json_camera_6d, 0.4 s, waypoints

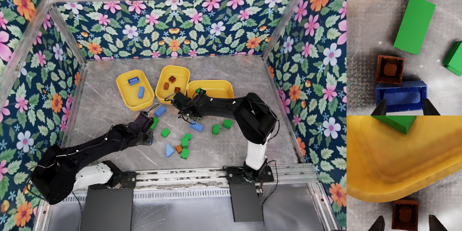R 114 -15 970, 19 -1 98, 90 40 -17, 48. L -131 104 910, 15 11 98, 98 9 -16, 40. Camera 896, -1 -48 -88
{"right": {"position": [0.114, -0.015, 0.970], "rotation": [0.389, -0.917, -0.089, 0.901, 0.399, -0.171], "gripper": 0.048}, "left": {"position": [-0.131, 0.104, 0.910], "rotation": [0.105, -0.990, 0.097, 0.984, 0.088, -0.157], "gripper": 0.040}}

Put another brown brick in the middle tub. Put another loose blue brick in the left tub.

{"right": {"position": [0.113, -0.010, 0.983], "rotation": [0.398, -0.914, -0.078, 0.892, 0.406, -0.200], "gripper": 0.056}, "left": {"position": [-0.132, 0.106, 0.914], "rotation": [0.111, -0.987, 0.113, 0.985, 0.094, -0.144], "gripper": 0.088}}
